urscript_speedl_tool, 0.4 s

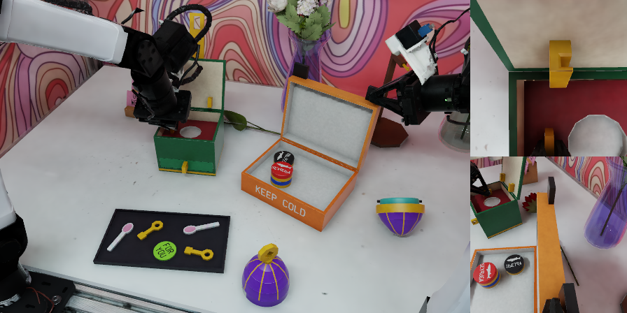R 248 360 601, -68 41 60, 66 0 75, 0. L -132 478 682, 6 89 45, 99 1 -14, 6. Camera 566, 0 64 77, 100 0 0

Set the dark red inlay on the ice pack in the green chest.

speedl(in_tool([0.000, 0.000, 0.000, 0.00, 0.00, 0.00]), a=5) # right
rq_move(255) # right
speedl(in_tool([-0.016, -0.001, 0.021, -0.01, -0.01, 0.00]), a=5) # left
rq_move(255) # left
